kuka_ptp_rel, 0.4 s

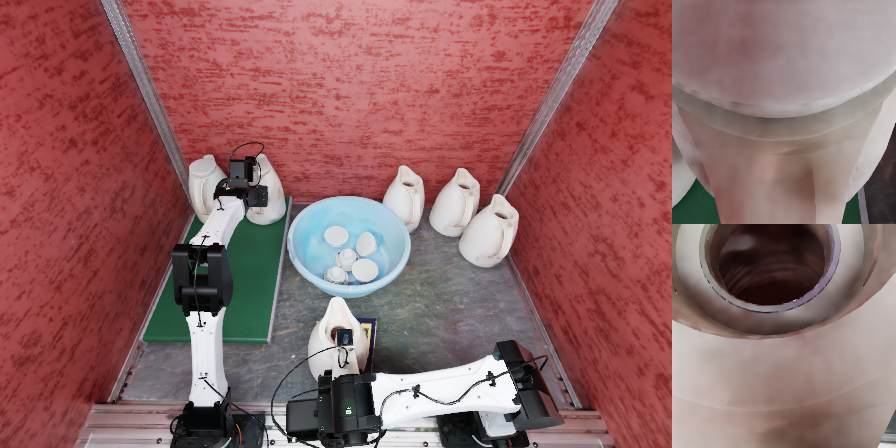R joints 93 103 86 -74 36 92, 81 29 153, 60 2 -80, 3 -100 0, 24. L joints -1 130 118 -28 -1 0, 626 292 172, 76 0 -65, -2 -100 -2, 24. Camera -125 66 867, 67 -3 -74, -2 -100 3

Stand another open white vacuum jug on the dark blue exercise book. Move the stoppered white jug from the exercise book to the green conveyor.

R: PTP_REL {A1 1.74, A2 1.18, A3 3.00, A4 -4.87, A5 -4.30, A6 2.02}
R: GRIP(67.9)
L: PTP_REL {A1 -0.03, A2 0.47, A3 -0.94, A4 -1.71, A5 -0.12, A6 0.23}
L: GRIP(63.9)
